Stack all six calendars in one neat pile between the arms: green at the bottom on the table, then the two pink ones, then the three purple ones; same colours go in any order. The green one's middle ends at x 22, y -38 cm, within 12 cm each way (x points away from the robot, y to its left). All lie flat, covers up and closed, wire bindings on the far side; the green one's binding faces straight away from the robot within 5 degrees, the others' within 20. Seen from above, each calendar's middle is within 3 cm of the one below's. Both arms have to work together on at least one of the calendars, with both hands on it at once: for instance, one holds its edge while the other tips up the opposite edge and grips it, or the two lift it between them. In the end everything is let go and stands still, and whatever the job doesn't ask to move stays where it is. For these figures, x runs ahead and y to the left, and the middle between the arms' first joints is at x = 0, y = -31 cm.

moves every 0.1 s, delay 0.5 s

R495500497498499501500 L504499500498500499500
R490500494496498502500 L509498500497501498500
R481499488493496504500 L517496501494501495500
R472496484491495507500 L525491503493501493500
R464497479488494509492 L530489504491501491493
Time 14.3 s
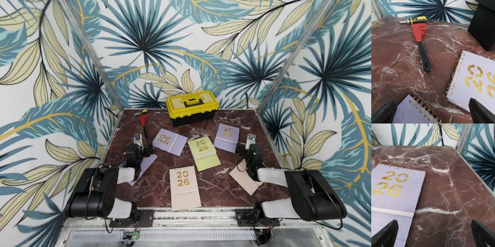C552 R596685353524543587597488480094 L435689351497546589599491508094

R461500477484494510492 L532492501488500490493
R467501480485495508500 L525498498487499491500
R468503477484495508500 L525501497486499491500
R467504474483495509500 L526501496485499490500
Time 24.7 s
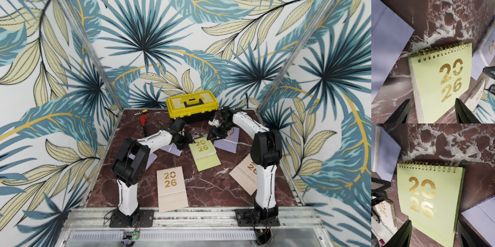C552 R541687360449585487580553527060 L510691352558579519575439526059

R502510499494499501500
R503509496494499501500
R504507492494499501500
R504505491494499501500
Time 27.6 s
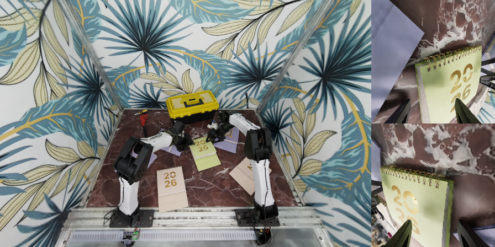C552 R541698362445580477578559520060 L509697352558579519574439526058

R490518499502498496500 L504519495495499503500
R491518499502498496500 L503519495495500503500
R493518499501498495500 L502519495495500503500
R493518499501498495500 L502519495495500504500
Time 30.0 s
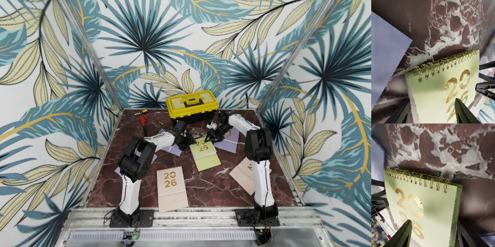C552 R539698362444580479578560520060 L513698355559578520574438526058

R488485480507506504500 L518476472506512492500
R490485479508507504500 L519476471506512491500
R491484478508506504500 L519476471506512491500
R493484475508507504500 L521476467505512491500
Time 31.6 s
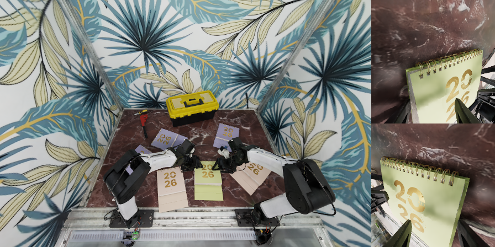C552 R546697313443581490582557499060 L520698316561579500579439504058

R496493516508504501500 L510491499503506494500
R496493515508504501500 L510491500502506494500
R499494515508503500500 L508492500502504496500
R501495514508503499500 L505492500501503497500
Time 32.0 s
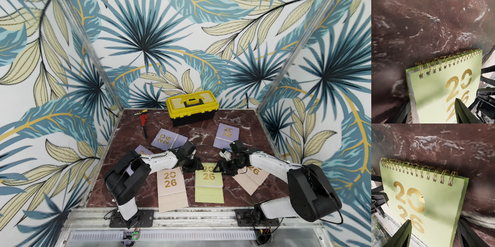C552 R547697311443582492582557496060 L521698314561580499580439502058

R501495514508502498500 L505492500501503497500
R500495514508502499500 L505492500501503497500
R500495513508502499500 L505492500501502497500
R500495512507502499500 L505492500501502497500
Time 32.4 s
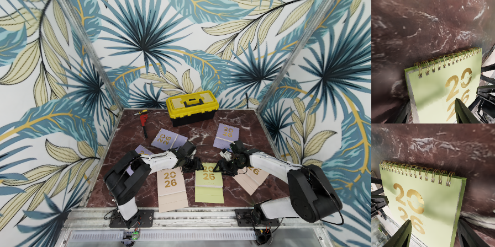C552 R547697311443582493582557493060 L521698314561580498580439500058

R500495512507502499500 L505492500501502497500
R500494511507502499500 L505492500501502497500
R500494510507502499500 L505493500501502497500
R500495508505501500500 L504494501501501497500
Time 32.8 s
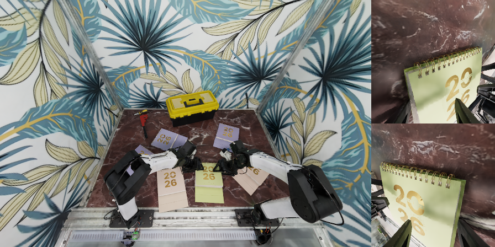C552 R547697312443582495582557494060 L521698314560580498580440500058

R499497505503500500500 L503495501
R498499502 L503495501
R498499502 L503496501
R498499501 L503496501
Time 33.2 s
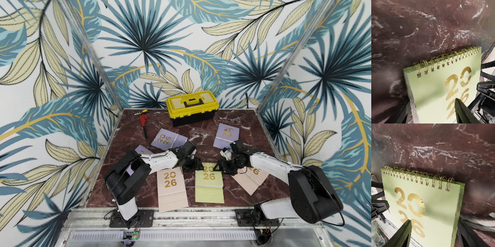C552 R548697313444582498582556494060 L521697314561579497579439499058

R498499501 L502496501
R498499501 L502496501
R498499501 L502496501
R498499501 L502496501
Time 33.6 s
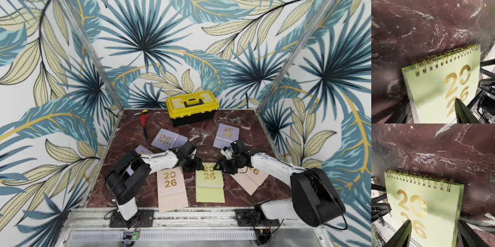C552 R548696314444583501583556495060 L522697314561579497579439499058

R498499501 L502496501
R498499501 L502496501
R498499501 L502496501
R498499501 L502497501
R498499501 L502497501
R498499501 L502498501
R498499501 L502499501
R498499501 L502499501
R499499501 L501499500
R500500500 L500499500
R501500500500500500500 L499500500500500500500
R502501500 L498500500
R504500500 L496500500
R506499500 L494499500
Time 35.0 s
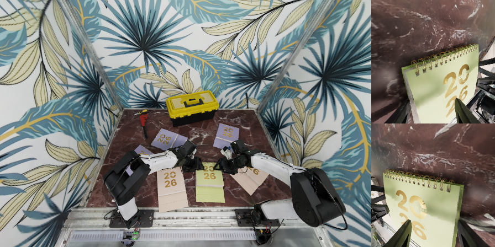C552 R548696314445583501583555495060 L522697314562579497579438498058

R508498500 L491498500
R511497500 L488499500
R512496499 L485502498499500504500
R510496497 L485507496498500505500
R508497495 L484512496497499507500
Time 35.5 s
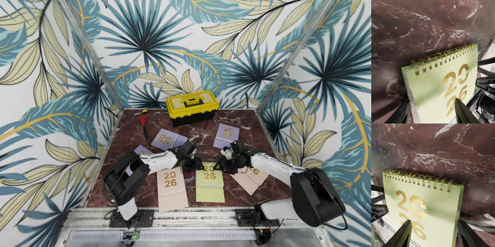C552 R548696314445583501583555496060 L522696314563578498578437498058

R508499494497501499500 L483517496496498509500
R509500493496502498500 L480521496495497511500
R509500494496502498500 L480521496496497511500
R508500494497502498500 L480521496496497511500
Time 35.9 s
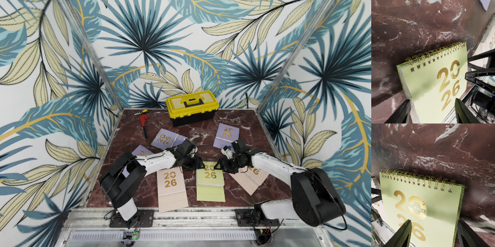C552 R549696315444583502583556498060 L523692315567574499574433495058

R506500495497501498500 L480521496496497511500
R504501496 L483518496496498510500
R503502498 L488514496496498508500
R502502499 L492511496497499505500
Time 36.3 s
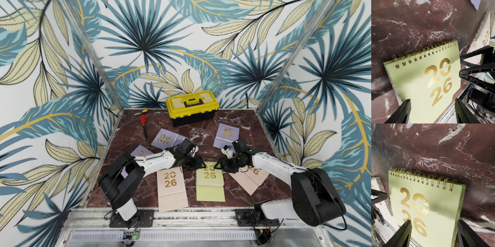C552 R549695316443582502582557499060 L524690314569572498572431493058

R502502501 L496508497498500503500
R501502501 L499505498
R501501501 L500504498
R501502501
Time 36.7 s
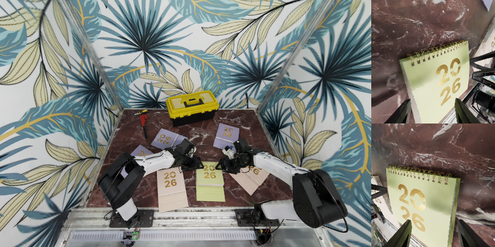C552 R550695314443582500582557496060 L520693314565576499576435496058

hold
hold
hold
hold
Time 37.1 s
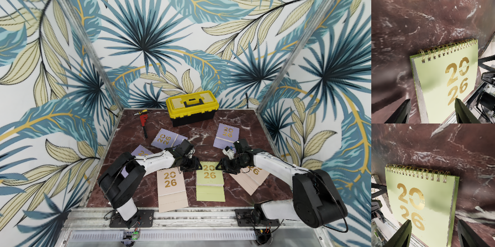C552 R551695314443583500582556496060 L519695314562579497578438497058

hold
hold
hold
hold
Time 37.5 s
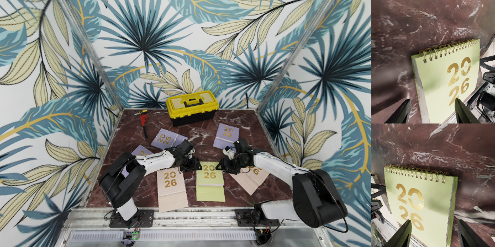C552 R551695314444583500583556496060 L518695313562579497579438498058

R502495500 L498494500
R505490500 L495490500
R513487504501498500500 L495487500
R520486507502495500500 L495484500
R529487510502491500500 L497479501
R533489510502487500500 L499475502
R530493505500486500500 L501473503
R529493503501484501500 L502471505502499498500
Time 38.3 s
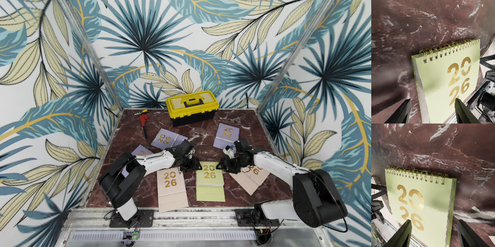C552 R552694315444583501583556496060 L518695313561579497579439498058

R529493503501483502500 L502470505502499498500
R532494505501483502500 L501470505502499498500
R522496499500486502500 L501474504502499498500
R521497498500486502500 L500475503
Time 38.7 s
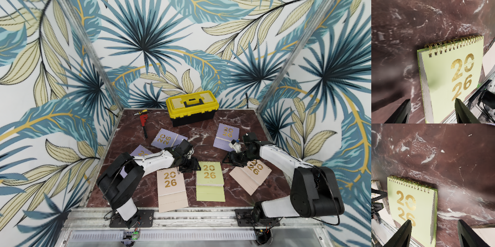C552 R562690324446584504584554502060 L517694312560580496580440499058

R524498500500485501500 L499475503
R531498507501484501500 L500472504502499498500
R524500502500488501500 L501473505502499497500
R523500499499487501500 L500475505503499497500
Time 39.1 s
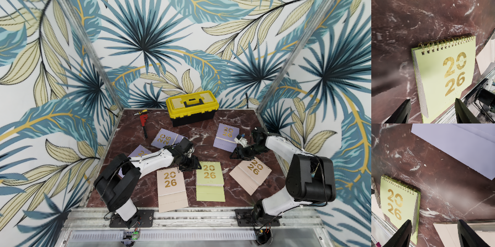C552 R574688330446584502584553514060 L517690313560580496580440498058

R525499499498487501500 L498478504502499497500
R531499506499486501500 L498478504502499497500
R523500501498489502500 L499479504502500497500
R519501496497489502495 L499480504502500497500
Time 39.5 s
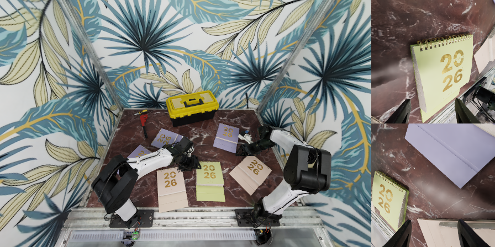C552 R581688335446584499582552525060 L516688312560580495580440499058

R514500494497489503495 L500481504503500497500
R515500497497490503500 L500481504503500497500
R514501496497491503500 L500481504503500497500
R511501493496493503500 L500481504503500497500
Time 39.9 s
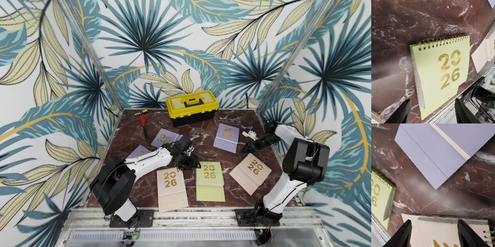C552 R593688342448585498579549537060 L516686313560580496580440499058

R506501492495494503500 L500482504503500497500
R503501491495495503500 L500482504503500497500
R502501491495496503500 L500482504503500497500
R502502491495497503500 L501484504502500497500
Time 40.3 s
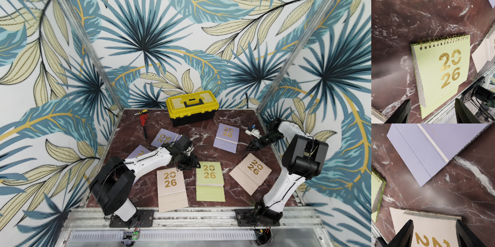C552 R600689345449586496575547546056 L515686312560580495580440499058

R503502492495497503500 L501489503
R503503492494497503500 L500496500
R500502491494498503500
R497501489494498503500
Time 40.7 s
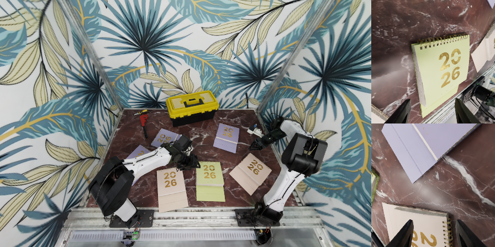C552 R604690347450586495573546551056 L515685313560580496580440499058

R495499488494499504500
R495499488494500504500
R495499489494500504500
R494499489494500503500
